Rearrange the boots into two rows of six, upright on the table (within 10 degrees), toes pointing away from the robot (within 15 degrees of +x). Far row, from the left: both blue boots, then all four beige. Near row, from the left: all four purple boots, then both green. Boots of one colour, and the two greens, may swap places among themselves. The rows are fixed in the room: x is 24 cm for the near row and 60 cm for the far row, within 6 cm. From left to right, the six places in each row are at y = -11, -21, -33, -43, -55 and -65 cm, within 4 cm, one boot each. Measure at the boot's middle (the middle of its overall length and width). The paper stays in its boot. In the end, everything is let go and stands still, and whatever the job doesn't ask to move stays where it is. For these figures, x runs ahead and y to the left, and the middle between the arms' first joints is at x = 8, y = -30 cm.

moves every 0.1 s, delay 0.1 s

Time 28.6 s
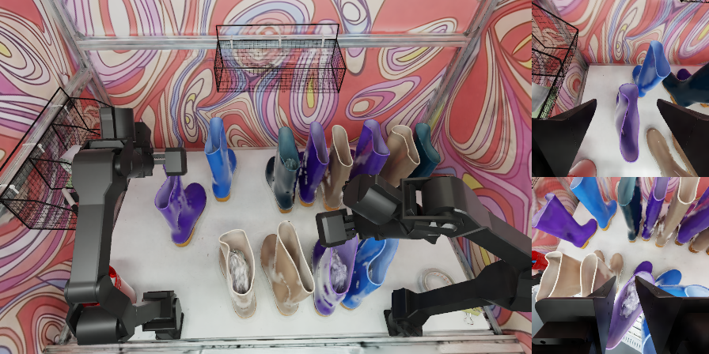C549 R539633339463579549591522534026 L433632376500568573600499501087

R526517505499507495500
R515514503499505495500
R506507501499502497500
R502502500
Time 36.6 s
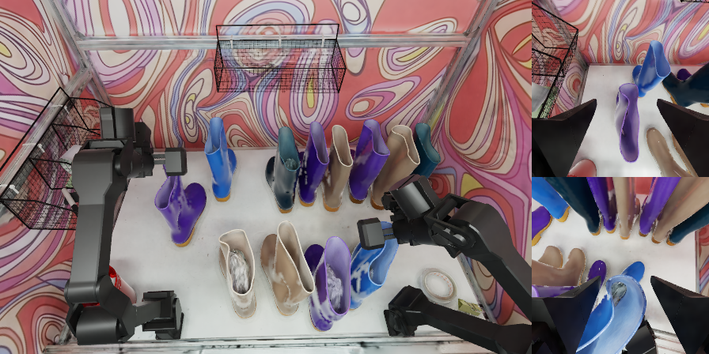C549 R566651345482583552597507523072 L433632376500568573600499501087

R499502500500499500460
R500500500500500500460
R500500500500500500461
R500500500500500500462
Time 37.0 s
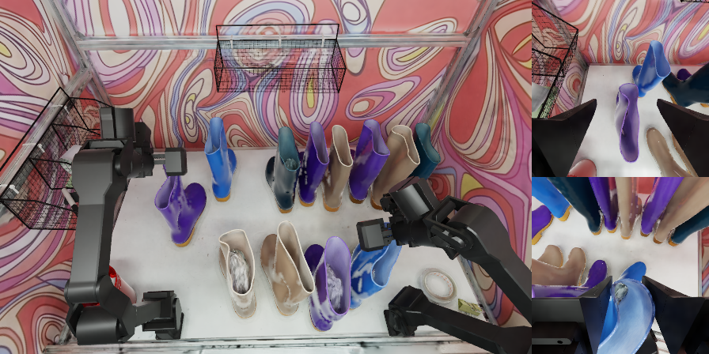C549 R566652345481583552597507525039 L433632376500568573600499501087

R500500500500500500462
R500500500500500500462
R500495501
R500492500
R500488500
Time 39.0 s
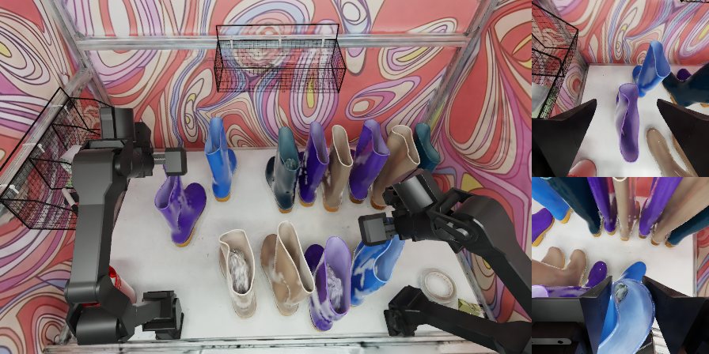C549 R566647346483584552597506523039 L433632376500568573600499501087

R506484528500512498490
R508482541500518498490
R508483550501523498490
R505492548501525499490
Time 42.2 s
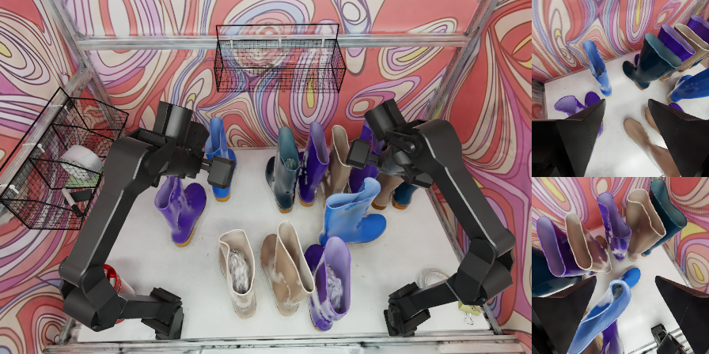C549 R574633378514581557594507467086 L470631371534571562589498454061

R536487506508487495500 L576497489501524499500
R536490506508488494500 L576497489503523499500
R536492506508489494500 L576497489504521499500
R526495504506491495500 L576499490505519499500
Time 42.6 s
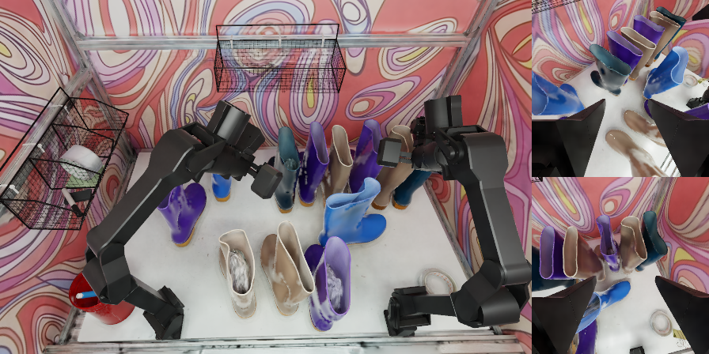C549 R588628380508574567599503485086 L500630367553570549569499428061

R518497503505494496500 L576500489505518499500
R507499501503497498500 L575502490506516498500
R502500500 L575505492506514498500
L572512494506511499500
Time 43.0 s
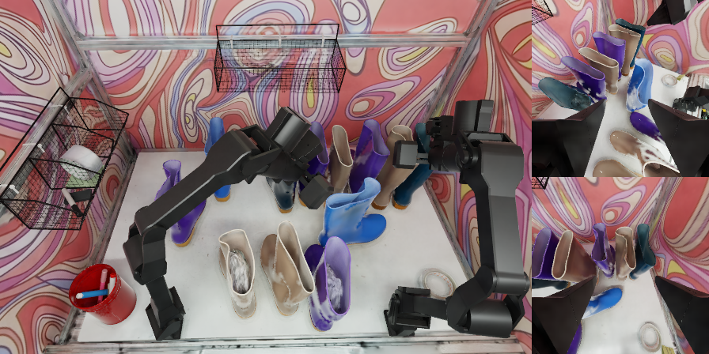C549 R595627381506569572600500492086 L531631363565565539549503413061

L568517497506509500500
L553523500503507502500
L540526502502505503500
L522522503500502503500
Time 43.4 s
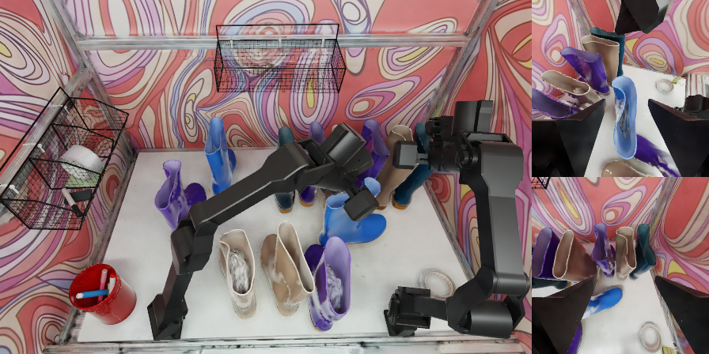C549 R594627381506569572600500492086 L555639363568564535538509408061

L512517502499501503500
L505507500
hold
hold
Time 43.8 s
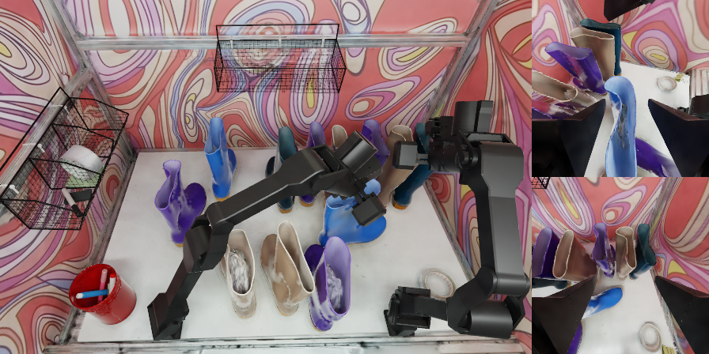C549 R594627381505569572600500492086 L560645363567566534537510408061

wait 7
L502506502500500501500
L504510504500499502500
L506517504
L506522505
L505519504
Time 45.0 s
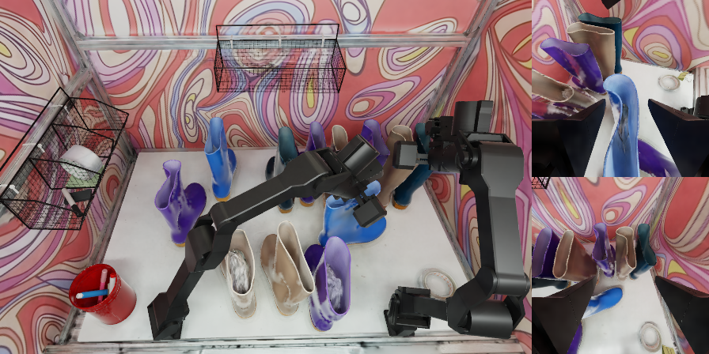C549 R594627381505569572600500492086 L562650364565567534537511408061

L503515503
L501507501500501500460
L501503500499501500460
L501500499500500500460
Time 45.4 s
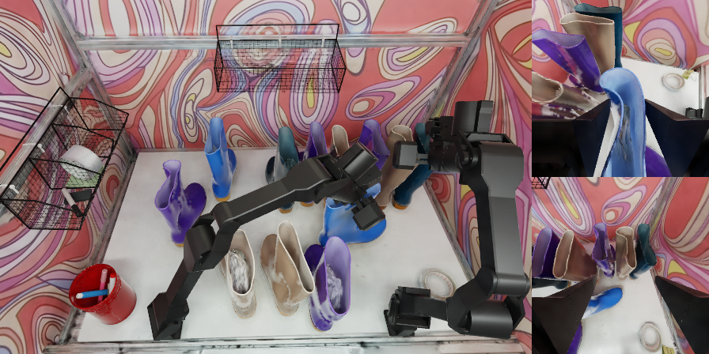C549 R594627381505569572600500492086 L562655366565568534537511408039

L500500499500500500470
L501500498500501500470
L501501498499501500470
hold
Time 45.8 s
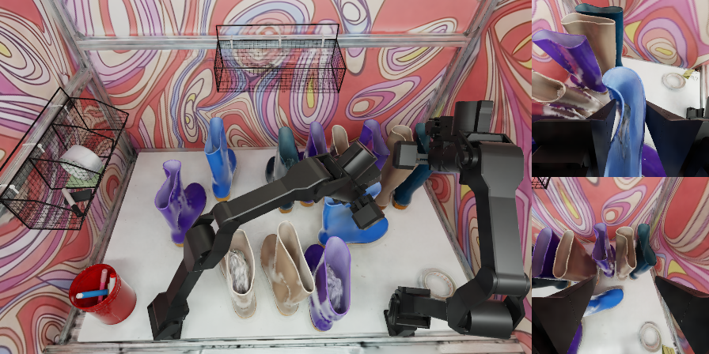C549 R594627381505569572600500492086 L562655366565568535537511408031

L500496500
L500492500
L500489499
L500485499
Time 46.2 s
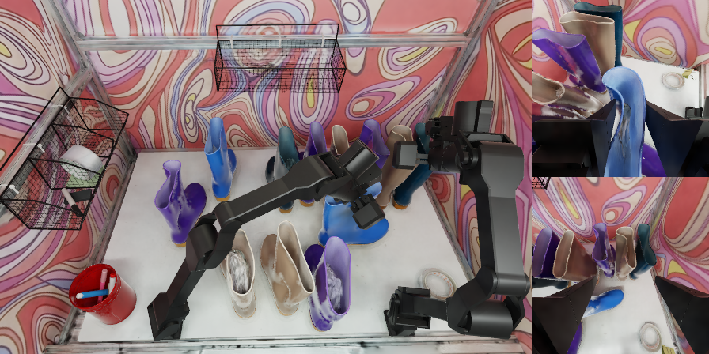C549 R594627381505569572600500492086 L562654366564569533536510407030

L499488500
L499492501
L500495501
L500495501
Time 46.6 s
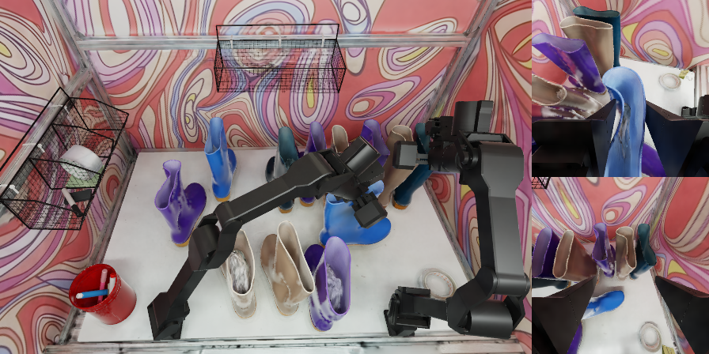C549 R594627381505569572600500492086 L563652365565569532536510407030

L500496501
L500496501
L500497501
L500498501
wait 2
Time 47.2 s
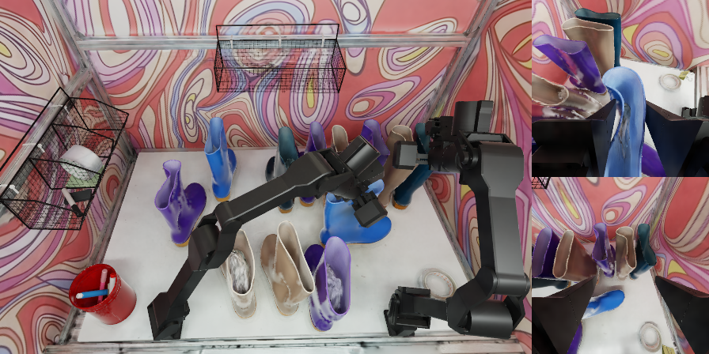C549 R594627381505569572600500492086 L563651365565568533536510407030

hold
L497499501501501500490
L495499502501503500490
L489498504501506500490
L484497506502508500490
L476496507502510500490
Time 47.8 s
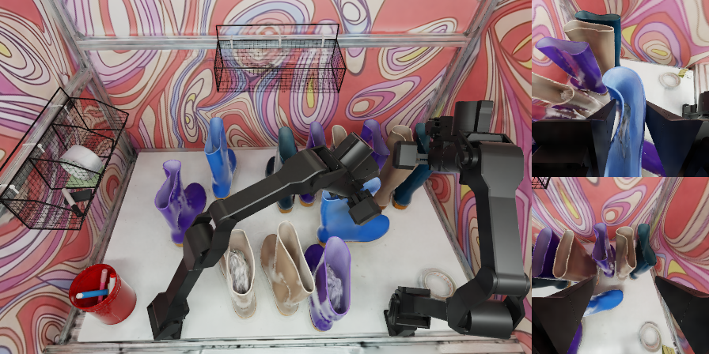C549 R594627381505569572600500492086 L559650367567568530531511406030

L470495508502512500490
L458492509501512501490
L450490509500511501490
L444488505500508501490
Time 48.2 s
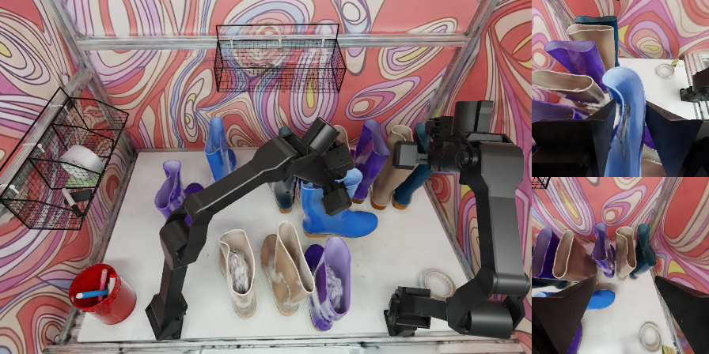C549 R594627381505569572600500492086 L548648370571567522518512402030

L441488502501506502490
L440487498501502502490
L440488495501498501490
L439493493499492501490
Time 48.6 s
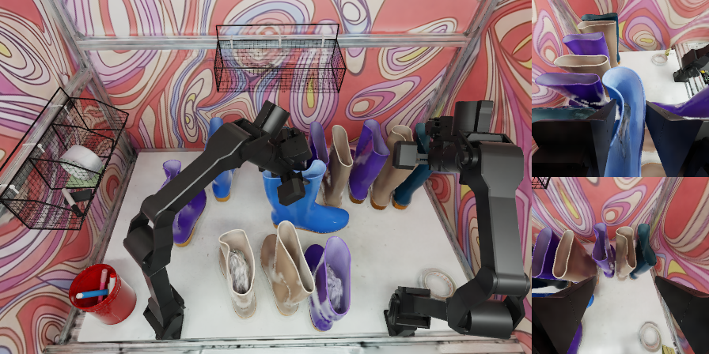C549 R594627381505569572600500492086 L522641372572567517511513402030

L440495492498488500490
L439497494498483500490
L439500496497479501490
L448501501497477501490
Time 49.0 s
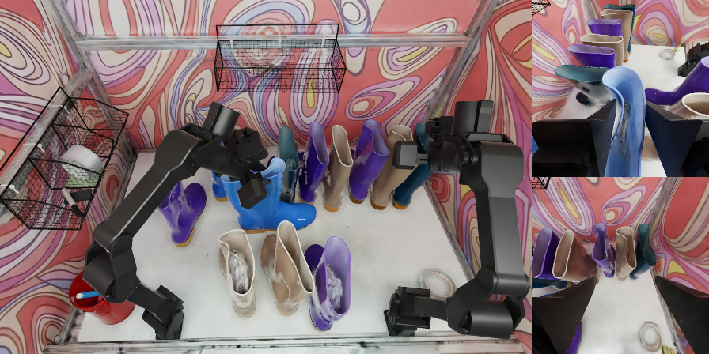C549 R594627381505569572600500492086 L497637369567568530530512405030

L456504505498477502490
L469504511499477502490
L476505516500477501490
L485507525500475500490
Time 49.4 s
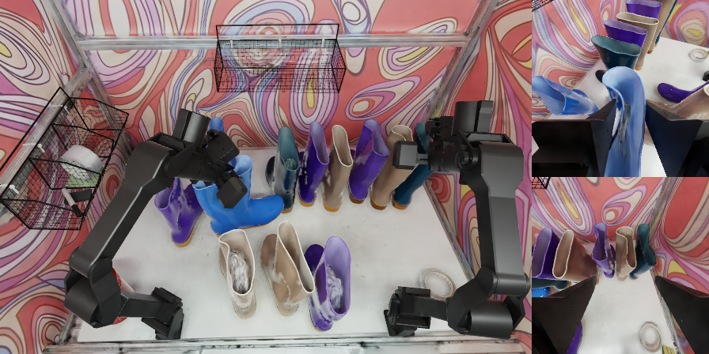C549 R594627381505569572600500492086 L480638372552570549559512420030

L491508532501473499490
L498507543501469498490
L504507551501467498490
L509505557500469498490
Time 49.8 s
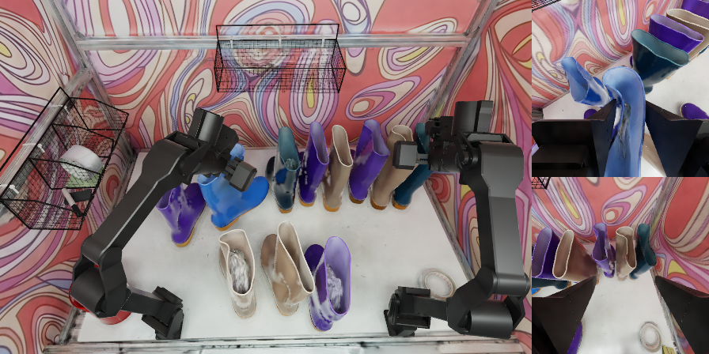C549 R594627381505569572600500492086 L478641386529568567585514449030

L511504559500471498490
L510506553500477499490
L509511546499483500490
L509516535499490501490
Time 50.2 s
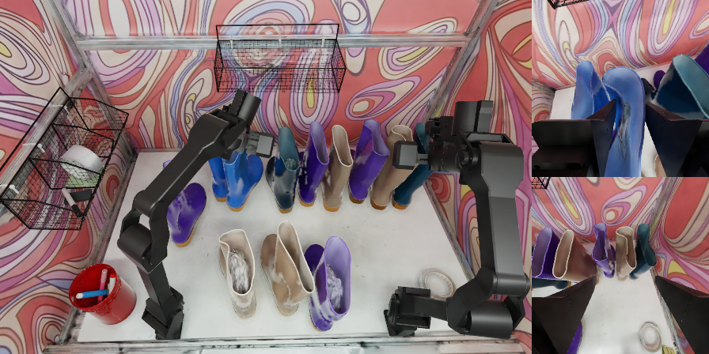C549 R594627381505569572600500492086 L483643408504568574598513483030

L509519526499494502490
L506520515499497501490
L504519508
L501515502
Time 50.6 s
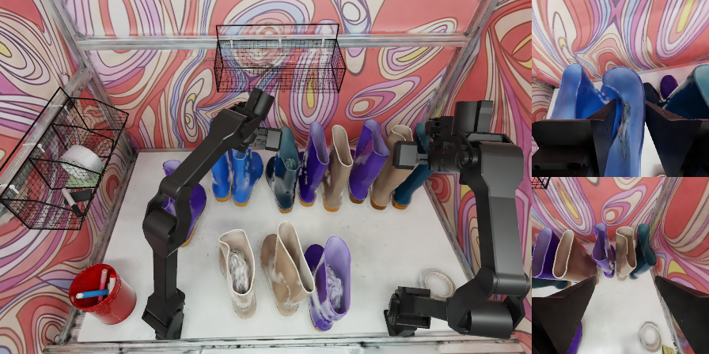C549 R594627381505569572600500492086 L486651417497569573598514490030

L500511500
L500505499500500501533
L499502500500500500533
L499501500500500500531
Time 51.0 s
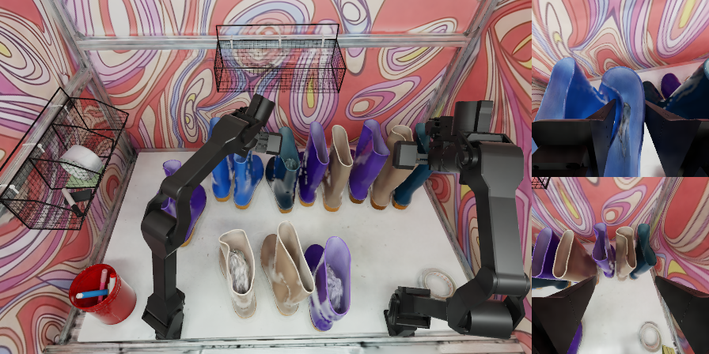C549 R594627381505569572600500492086 L486653417498568573599514490042

L500503500500500501510
L500506499
L499505500
L500503499
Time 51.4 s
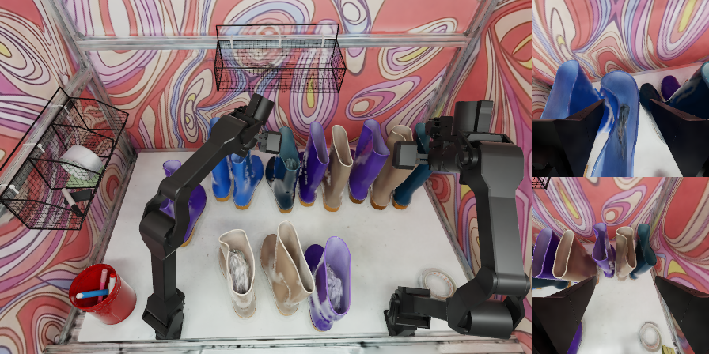C549 R594627381505569572600500492086 L486653417497567574599514491063

hold
hold
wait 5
R494500499499498500460 L501494498498500500500
R487500497499495501460 L501486496497499499500
